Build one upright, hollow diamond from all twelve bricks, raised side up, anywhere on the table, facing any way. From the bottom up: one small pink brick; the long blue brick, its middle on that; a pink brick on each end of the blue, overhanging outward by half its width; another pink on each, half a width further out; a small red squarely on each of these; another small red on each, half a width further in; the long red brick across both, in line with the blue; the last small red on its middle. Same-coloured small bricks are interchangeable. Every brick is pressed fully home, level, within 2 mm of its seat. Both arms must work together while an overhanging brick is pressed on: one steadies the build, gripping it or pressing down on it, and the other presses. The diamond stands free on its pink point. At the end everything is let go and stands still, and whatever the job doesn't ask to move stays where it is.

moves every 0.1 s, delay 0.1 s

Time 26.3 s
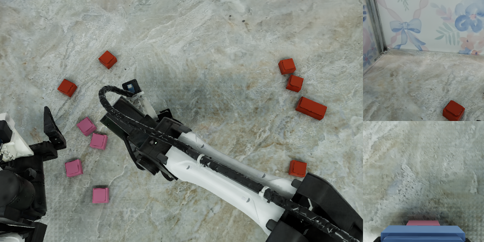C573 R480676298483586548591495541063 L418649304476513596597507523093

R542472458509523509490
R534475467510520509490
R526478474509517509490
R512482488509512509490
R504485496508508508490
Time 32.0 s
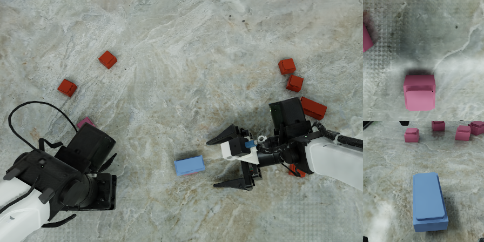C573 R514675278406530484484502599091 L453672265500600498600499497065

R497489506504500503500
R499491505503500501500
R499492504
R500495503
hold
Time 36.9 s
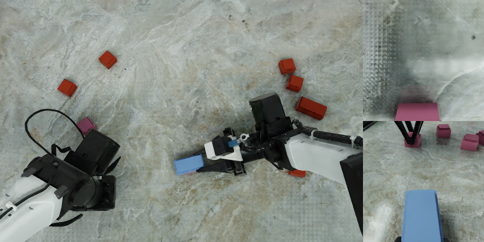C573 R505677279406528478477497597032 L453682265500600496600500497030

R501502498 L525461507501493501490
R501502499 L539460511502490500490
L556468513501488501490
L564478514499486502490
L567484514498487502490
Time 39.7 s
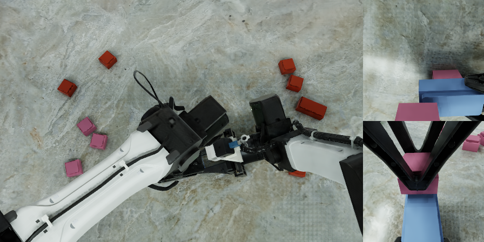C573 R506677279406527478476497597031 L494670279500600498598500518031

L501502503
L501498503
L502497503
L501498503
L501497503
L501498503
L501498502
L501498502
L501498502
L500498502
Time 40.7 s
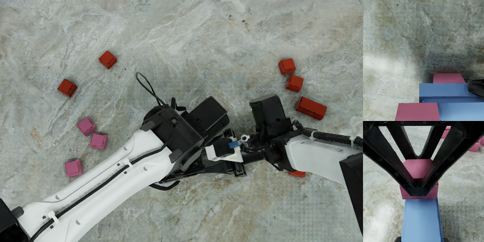C573 R506677279406527478476497597031 L494671280500600498598501519031

L500498502
L500498501
L501498501
L501498501
L501498501
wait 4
L499501499
L499504499
L499504499
L499504499
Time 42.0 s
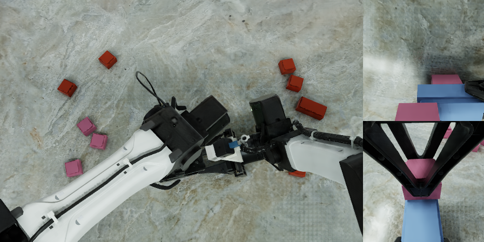C573 R506677279406527478476497597031 L495670280500600499598500519031

L498504498
L497504498
L497504497
L497504497
L497504497
L498502498
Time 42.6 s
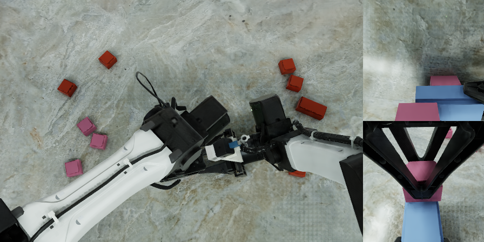C573 R506677279406527478476497597031 L495671280501600499598499519031

hold
L499501499
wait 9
L499497500
L500493500
L500493500
L500494500
L501494501
L501494501
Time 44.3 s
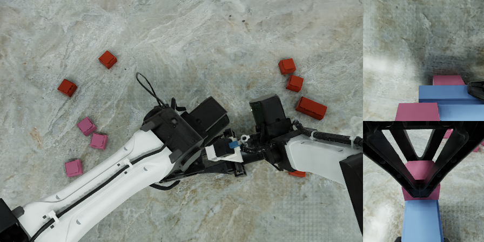C573 R506677279406527478476497597031 L494671280500600499598500519031

L501494501
L501494501
L501494501
L502495502
L503496503
L503498503
L502499502
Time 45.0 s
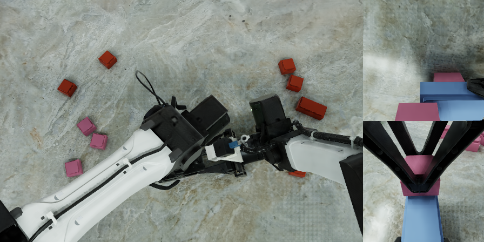C573 R506677279406527478476497597031 L494670280499600498598501519031

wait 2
L501502501
L501503500
L500503500
L500503500
L500503500
L500503499
L500503499
L499503499
L499503499
L499502499
hold
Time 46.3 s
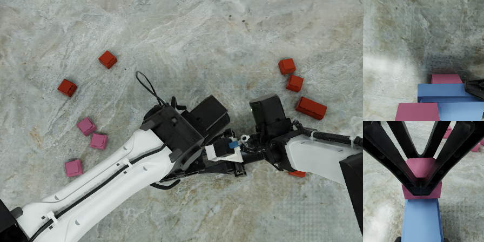C573 R506677279406527478476497597031 L495670280500600499598500519031

hold
L499502499
L499504499
L499503499
hold
hold
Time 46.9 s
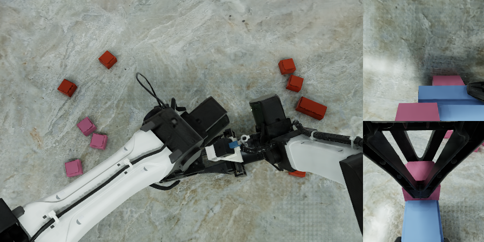C573 R506677279406527478476497597031 L495671280500600499598500519031

hold
L499502499
L499504499499500501490
L500506499
L500508499
L501510498
L502512498
L501511498
L501510498
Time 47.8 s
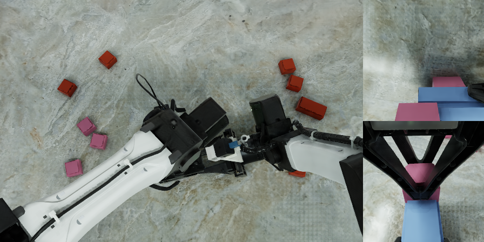C573 R506677279406527478476497597031 L495672280500600499598500519031

L501509498
L501509498
L501509498
L501509498
L501508498
L500508498
L500504499499500501490
L500500500500500500490
R500501500500500500540
R500501500500500500540
R500499501500500501540
R497488506504499504512
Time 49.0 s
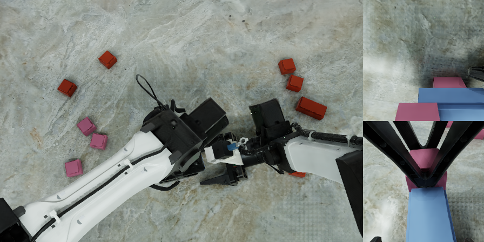C573 R507681277408531478477503597071 L495672280501600499598500519031

R495485508506499505506
R495485508506499505500
R496486508505499505500
R496486508505499505500
R500486503504498504500 L499497499
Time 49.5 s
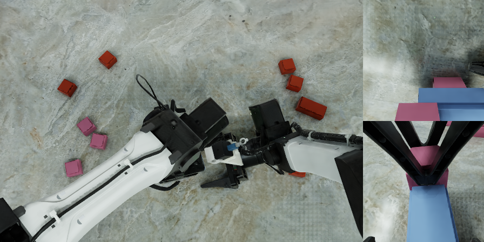C573 R506681278407530478477501597079 L495672280501600499598500519031

R505488498502498503500 L498494498499501501490
R513487496 L499489499499506501490
R520487495499498501500 L499484499499511501490
R526485498 L501481500499524500490
R529482498 L504479501500536499490
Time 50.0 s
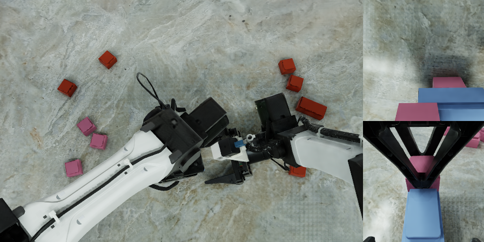C573 R510676279407529478476498597079 L494671280500600499599500514031

R531483497498502499500 L507483502500550499490
R532484495498505497500 L509486502500559499490
R533485493497508496508 L510490502500565499490
R534488492497511494508 L509492502499568499490
R531495489496511493508 L509492502499569499490
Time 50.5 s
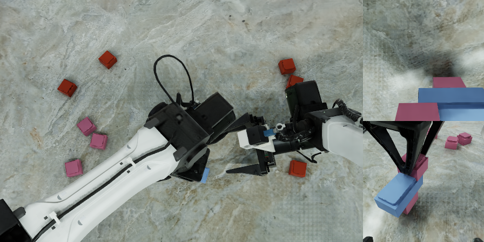C573 R523667284405530488486494599086 L499668279499600498586500449031

R528499488495511493505 L510491503499570499490
R521502489495509494500 L510491502499570498490
R517504490494507495500 L510491501499570498490
R510506491495504496500 L510491501499570498490
R506508492495502496500 L510491502499570498490
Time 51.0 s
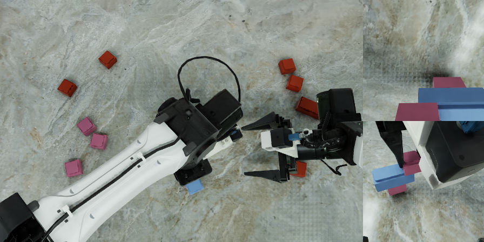C573 R531663283406533499497493600090 L501668277498600498522498402031

R503509491494501496500 L511491502499570498490
R503509491494501497500 L510491502499570498490
R503508491494501497500 L510491501499570499490
R503508491495501497500 L510491501499570499490
R502507492495501498500 L510491502499568499490
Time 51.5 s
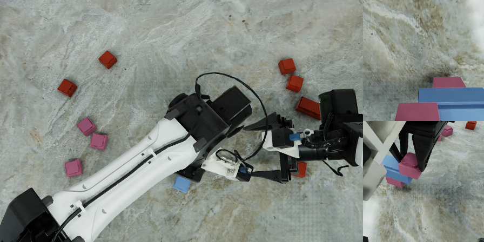C573 R531664283406534499497494600090 L503668277497600498451497413031

R502504495497501498500 L509492502499566499490
R501502498 L508494502500556499490
L507496501500548499490
L506499500500534499490
L506501501500523498490
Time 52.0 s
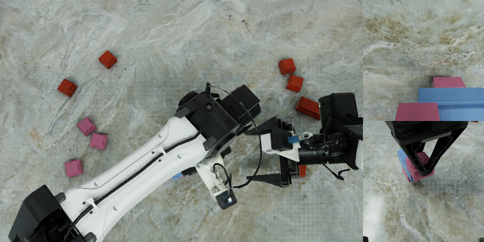C573 R532666281407536499498498600090 L503669278496600500406496467031

L505502502500513498490
L504503501500507498490
L502505499499504499490
L500506498498503499490
L500504498
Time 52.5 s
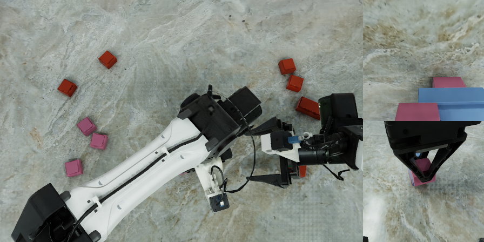C573 R532666281407536499498498600090 L504671278497600501403498476031

L500502498
hold
L501498498
L500498498
L500497498
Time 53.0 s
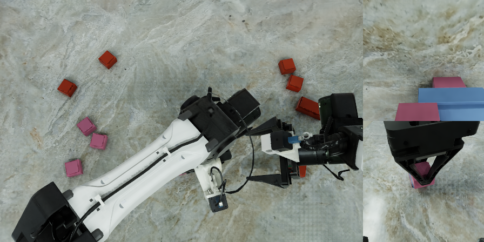C573 R532666281407536499498498600090 L504672278497600501403498477031

L500497498
L500497498
L500497498
L501497497
L501497497
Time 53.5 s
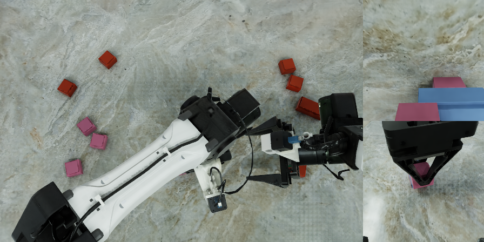C573 R532666281407536499498498600090 L504672278497600501402498479031

L501497498
L500497498
L500498498
L500498499
L500498499
L500498499
